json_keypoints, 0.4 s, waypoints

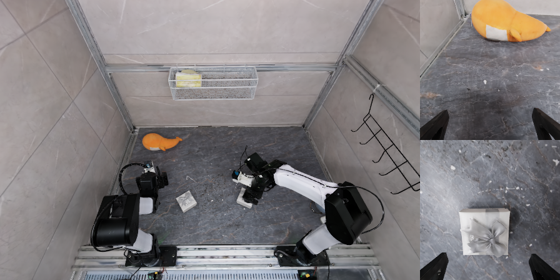R 247 -120 85, 9 17 -98, 89 -46 0, 95. L 349 358 66, 83 24 -51, 25 -97 -4, 95. Camera -122 67 901, 64 0 -76, 0 -100 0
{"right": {"points": [236.3, -140.9, 202.8, 196.4, -94.0, 84.9, 298.2, -146.7, 85.2]}, "left": {"points": [249.7, 329.8, 126.3, 363.5, 302.8, 63.1, 335.0, 413.7, 68.2]}}

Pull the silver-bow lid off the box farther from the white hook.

{"right": {"points": [238.0, -131.1, 168.4, 195.2, -85.0, 51.2, 298.1, -135.4, 49.8]}}
